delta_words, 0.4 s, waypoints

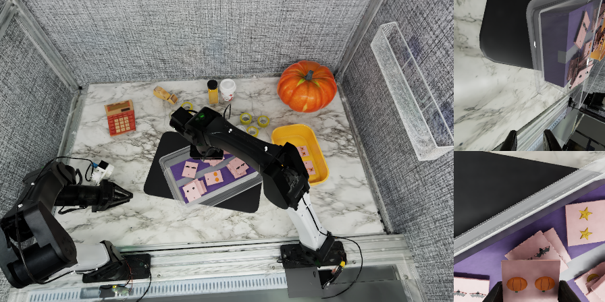R -54 783 409, 6 98 21, 100 -5 -4, 43. L -309 788 261, 75 64 17, 62 -77 16, 24. Camera 889, 0 88 48, 100 0 0

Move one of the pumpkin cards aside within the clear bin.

R right 8 down 5 away 7 tipaway 1 ccw 2 tipleft 2 close 5 L right 0 tipaway 0 open 1
